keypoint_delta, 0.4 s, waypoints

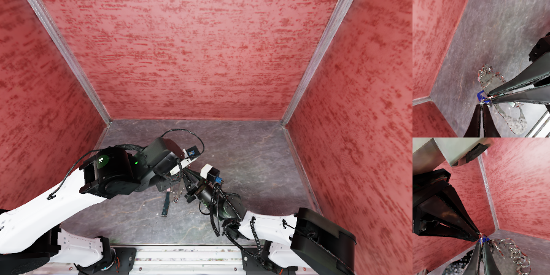R -71 498 270, -70 -36 61, 56 24 79, 2. L -99 478 274, 22 77 60, 47 45 -76, 2. Camera 798, 1 77 64, 100 -1 0

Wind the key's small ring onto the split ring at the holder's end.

R509500510515501517511501508 L503503488495487519497490510
